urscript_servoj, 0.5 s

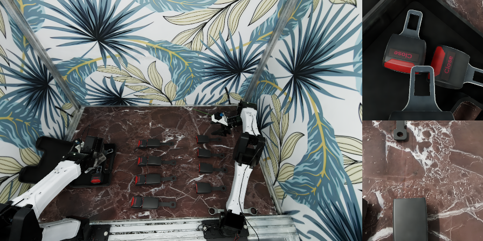R joints -17 143 135 -93 -52 -114, 468 -304 122, 10 80 -60, 99 -5 10, 66. L joints -11 75 48 -37 -25 -49, 303 314 105, 44 33 -83, 66 -75 5, 53. Camera -74 -72 894, 61 -6 -79, -4 -100 4
servoj([-0.3002, 2.4966, 2.3476, -1.6287, -0.9158, -1.9853]) # right
rq_move(75) # right
servoj([-0.1932, 1.3147, 0.8313, -0.6523, -0.4316, -0.8487]) # left
rq_move(110) # left

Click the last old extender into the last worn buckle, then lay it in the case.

servoj([-0.3002, 2.4985, 2.3467, -1.6415, -0.9172, -1.9874]) # right
rq_move(73) # right
servoj([-0.0334, 1.2853, 0.7006, -0.5620, -0.4712, -0.8123]) # left
rq_move(222) # left
